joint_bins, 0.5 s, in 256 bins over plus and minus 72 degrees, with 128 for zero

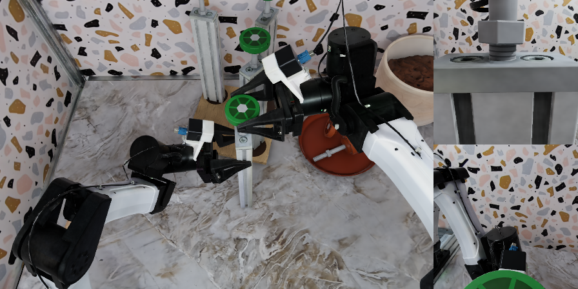R joints 21 105 97 -9 -80 -16, 347 5 383, -19 98 -6, 98 19 2, 58. L joints -22 112 53 79 64 -18, 351 5 248, 6 -98 16, -100 -7 -1, 61. Camera 0 -10 853, 51 10 -85, 6 -100 -8

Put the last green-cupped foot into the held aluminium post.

150 95 91 137 225 140 47 128 128 128 128 128 128 56
